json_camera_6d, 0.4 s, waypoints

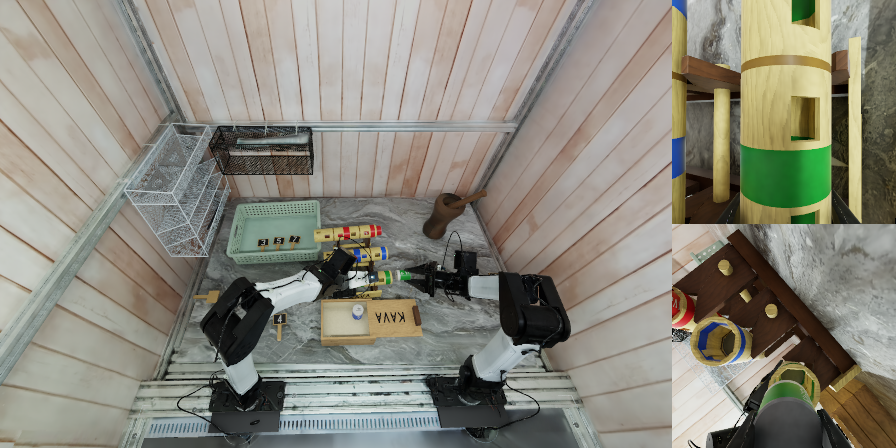R 243 173 921, -89 -5 46, 4 98 19, 35. L 52 191 918, 41 18 89, 11 96 -25, 46. Camera 904, 0 -63 -77
{"right": {"position": [0.243, 0.173, 0.921], "rotation": [0.461, -0.185, 0.868, 0.043, 0.982, 0.187], "gripper": 0.035}, "left": {"position": [0.052, 0.191, 0.918], "rotation": [0.906, -0.199, -0.372, 0.109, 0.962, -0.249], "gripper": 0.046}}

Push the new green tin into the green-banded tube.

{"right": {"position": [0.233, 0.178, 0.927], "rotation": [0.463, -0.172, 0.870, 0.055, 0.985, 0.165], "gripper": 0.023}, "left": {"position": [0.052, 0.192, 0.918], "rotation": [0.907, -0.200, -0.371, 0.110, 0.962, -0.251], "gripper": 0.033}}
